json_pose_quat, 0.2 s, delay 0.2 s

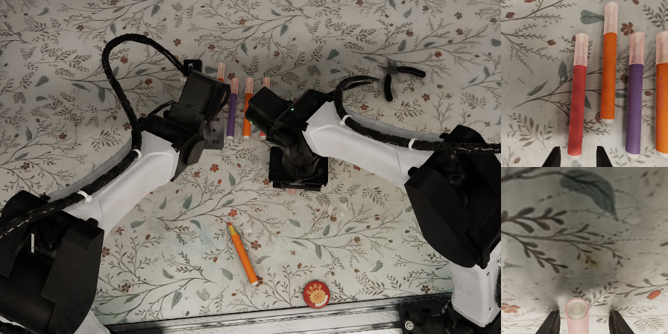R 265 -53 15, -14 0 -99, -17 -99 2, 36. L 389 117 58, 50 -4 -86, -11 -99 -2, 29. Camera 50 46 849, 30 -2 -96, -9 -100 -1
{"right": {"position": [0.265, -0.053, 0.015], "rotation": [0.005, 0.994, -0.084, -0.071], "gripper": 0.036}, "left": {"position": [0.389, 0.117, 0.058], "rotation": [0.007, 0.964, -0.054, 0.262], "gripper": 0.029}}

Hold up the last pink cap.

{"right": {"position": [0.269, -0.049, 0.015], "rotation": [-0.002, 0.995, -0.084, -0.062]}, "left": {"position": [0.248, 0.079, 0.076], "rotation": [-0.019, 0.962, 0.052, 0.267], "gripper": 0.035}}
